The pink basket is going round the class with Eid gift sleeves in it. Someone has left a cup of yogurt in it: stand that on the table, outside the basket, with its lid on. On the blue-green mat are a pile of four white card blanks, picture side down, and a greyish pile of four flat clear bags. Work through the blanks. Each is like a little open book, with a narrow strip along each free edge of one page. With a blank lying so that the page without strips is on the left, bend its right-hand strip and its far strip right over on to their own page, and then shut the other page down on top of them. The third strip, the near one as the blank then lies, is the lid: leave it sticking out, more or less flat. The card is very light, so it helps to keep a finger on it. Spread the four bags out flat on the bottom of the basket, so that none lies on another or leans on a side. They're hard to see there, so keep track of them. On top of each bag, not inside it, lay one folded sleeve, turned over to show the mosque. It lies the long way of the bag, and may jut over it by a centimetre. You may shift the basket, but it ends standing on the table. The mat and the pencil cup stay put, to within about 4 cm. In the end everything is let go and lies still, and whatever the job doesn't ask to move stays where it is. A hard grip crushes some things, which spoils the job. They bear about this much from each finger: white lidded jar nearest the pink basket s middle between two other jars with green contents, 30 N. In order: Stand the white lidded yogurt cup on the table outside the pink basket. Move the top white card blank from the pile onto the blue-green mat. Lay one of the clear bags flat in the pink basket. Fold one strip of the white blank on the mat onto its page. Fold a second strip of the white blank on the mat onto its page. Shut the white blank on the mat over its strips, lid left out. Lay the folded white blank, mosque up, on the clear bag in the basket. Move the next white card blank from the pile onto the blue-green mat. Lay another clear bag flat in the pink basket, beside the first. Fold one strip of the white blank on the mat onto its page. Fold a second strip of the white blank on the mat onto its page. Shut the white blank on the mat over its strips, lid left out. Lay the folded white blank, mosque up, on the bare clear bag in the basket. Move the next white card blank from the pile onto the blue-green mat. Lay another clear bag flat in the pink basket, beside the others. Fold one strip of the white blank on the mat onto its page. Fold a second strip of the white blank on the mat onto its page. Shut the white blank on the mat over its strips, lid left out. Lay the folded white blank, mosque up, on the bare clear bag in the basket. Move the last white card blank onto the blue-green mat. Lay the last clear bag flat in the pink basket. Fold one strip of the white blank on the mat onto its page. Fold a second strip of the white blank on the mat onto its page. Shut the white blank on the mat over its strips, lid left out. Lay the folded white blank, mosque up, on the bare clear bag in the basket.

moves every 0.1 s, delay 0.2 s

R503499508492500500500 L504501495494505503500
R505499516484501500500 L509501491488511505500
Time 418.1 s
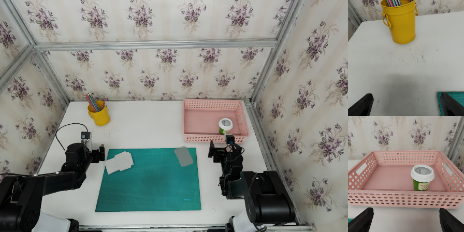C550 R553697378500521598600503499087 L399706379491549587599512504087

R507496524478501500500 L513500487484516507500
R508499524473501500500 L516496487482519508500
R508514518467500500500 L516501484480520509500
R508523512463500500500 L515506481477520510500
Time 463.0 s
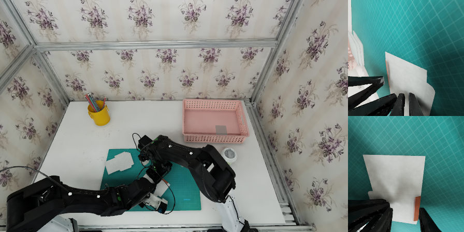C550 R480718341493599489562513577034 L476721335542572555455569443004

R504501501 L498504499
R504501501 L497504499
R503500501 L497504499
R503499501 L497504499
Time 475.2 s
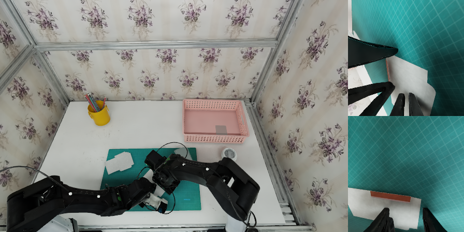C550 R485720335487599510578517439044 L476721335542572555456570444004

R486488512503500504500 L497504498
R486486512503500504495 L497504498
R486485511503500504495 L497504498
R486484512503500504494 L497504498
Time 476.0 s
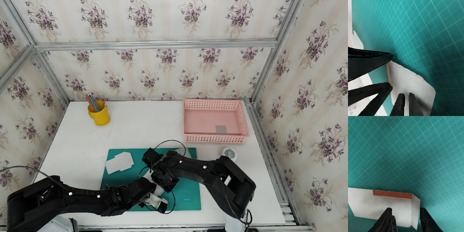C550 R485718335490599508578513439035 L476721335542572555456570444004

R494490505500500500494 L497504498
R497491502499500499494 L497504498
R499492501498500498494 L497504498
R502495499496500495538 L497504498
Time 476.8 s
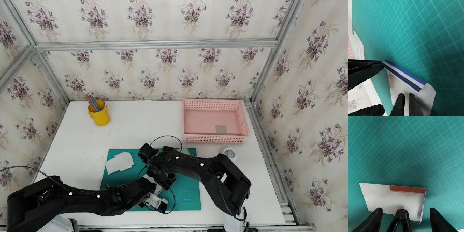C550 R481715338491599508578512439062 L476721335542572555456570444004

R502505498496500495500 L497504498
R500504499496500495500 L497504498
R499501500497500497500 L497504498
R500499500498500498500 L497504498
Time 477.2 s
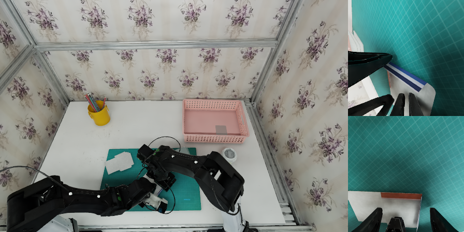C550 R483719337497600503578504438063 L476721335542572555456570444004

R501498499 L497504498
R501498499498500498500 L497504498
R500499499 L497504498
L497504498
R500498500 L497504498
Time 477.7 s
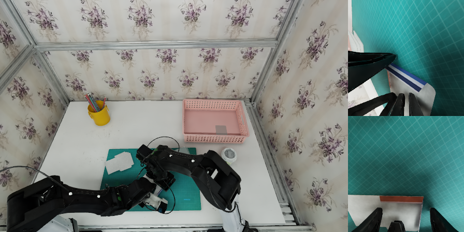C550 R482720337499600502578502438063 L476721335542572555456570444004

R500496500 L497504498
R500496500 L497504498
R500496500 L497504498
R500496500 L497504498
R500497500 L497504498
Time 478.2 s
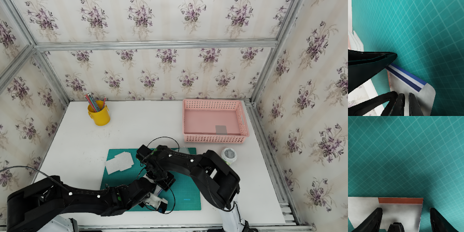C550 R482721337500600501578501438063 L476721335542572555456570444004

L497504498
L497504498
L497504498
L497504498
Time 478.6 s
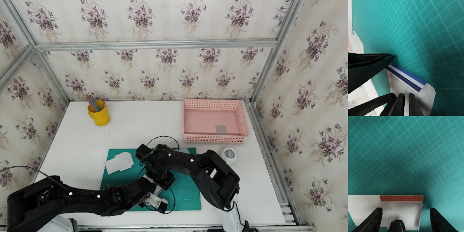C550 R482720337501600501578500438063 L476721335542572555456570444004

L497504498
L497504498
R499500500500500501492 L497504498
R499500500500500501492 L497504498
R499500500500500501484 L497504498
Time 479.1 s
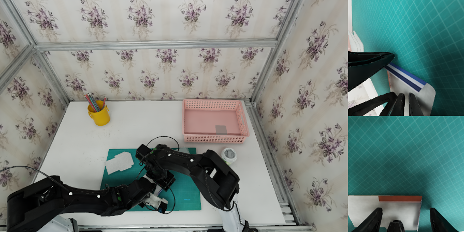C550 R483720337501600500578499438061 L476721335542572555456570444004

R499500500500500501484 L497504498
R499500500500500501486 L497504498
R499500500500500501494 L497504498
R498500500 L497504498
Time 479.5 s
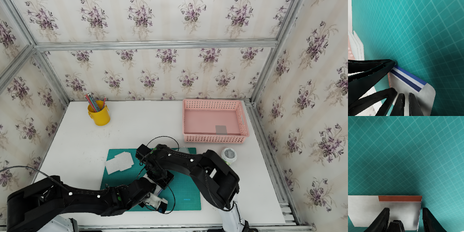C550 R483720337501600500578499438041 L476721335542572555456570444004

R497500501 L497504498
R498500501 L497504498
L497504498
R499500500500500500492 L497504498
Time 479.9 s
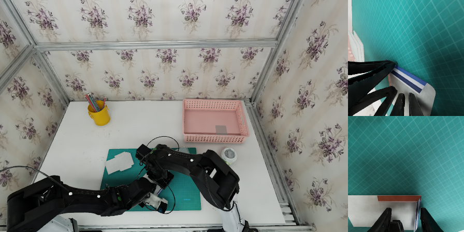C550 R483720337501600500578499438037 L476721335542572555456570444004

R500500500500500500492 L497504498
R501500499500500499484 L497504498
R502500499500500499484 L497504498
R503500499500500499485 L497504498
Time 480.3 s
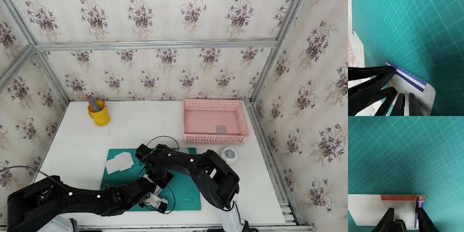C550 R482720337500600500578501438027 L476721335542572555456570444004

R503500499500500499493 L497504498
R503500499 L497504498
R502500499 L497504498
R503500499 L497504498
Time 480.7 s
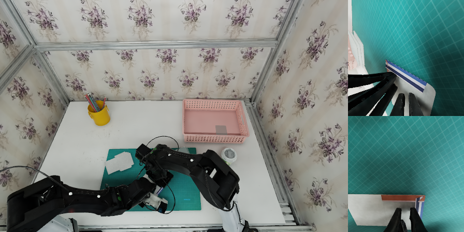C550 R482720337499600501578501438010 L476721335542572555456570444004

R503500499 L497504498
R503500499 L497504498
R502500499 L497504498
R501490500 L495495496
R501481500 L493486493
R501474500 L492477491
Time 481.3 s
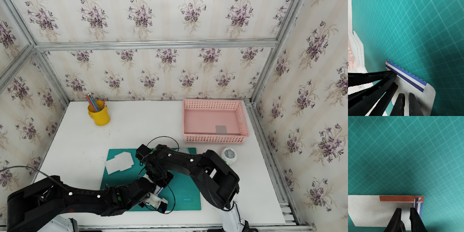C550 R482720337500600500578500438010 L476721335542572555456570444004

R500469501 L492469490
R501474500503500504522 L489464499
R502481499505500507522 L485462508501499496500
R504490497506500507536 L483468515502500495500
